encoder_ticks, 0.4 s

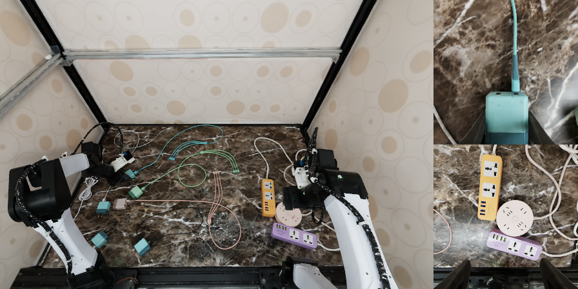R joints -7 62 63 -76 -2 -8, 203 -327 190, 25 0 -97, 1 -100 0, 76. L joints 17 116 71 -33 27 63, 404 353 20, 32 -37 -87, -75 -66 1, 40. Camera -60 -58 798, 64 -1 -77, -1 -100 0
1967,2758,2765,1185,2029,1961,76,2244,3364,2861,1668,2350,2765,40

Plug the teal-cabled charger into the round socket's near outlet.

2096,2881,2878,1258,1986,2025,52,2231,3308,2911,1589,2372,2764,0
